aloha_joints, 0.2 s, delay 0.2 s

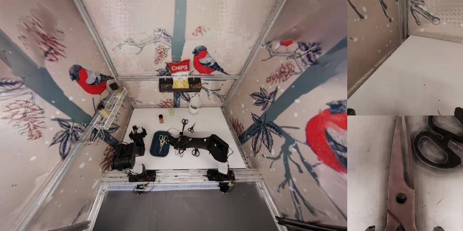R joints 63 113 74 -45 23 68, 234 -1 31, 38 -8 -92, -15 -99 3, 49. L joints 7 88 13 63 -19 -4, 354 396 117, 88 43 -20, 43 -90 -3, 86. Camera -120 59 894, 64 0 -77, -1 -100 -1
[0.121, 1.532, 0.232, 1.094, -0.327, -0.062, 1.00, 1.101, 1.966, 1.294, -0.782, 0.396, 1.188, 0.56]

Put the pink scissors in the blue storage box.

[0.121, 1.532, 0.232, 1.094, -0.327, -0.062, 1.00, 1.078, 2.008, 1.274, -0.698, 0.394, 1.170, 0.57]
